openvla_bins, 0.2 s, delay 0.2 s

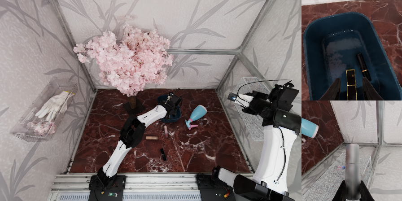R 462 -15 645, 10 -33 94, 24 -91 -34, 21. L 137 58 974, 14 -1 99, 98 11 -14, 34. Camera 889, 1 -63 -78

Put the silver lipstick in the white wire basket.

161 110 129 136 140 121 0 105 143 119 122 146 177 115
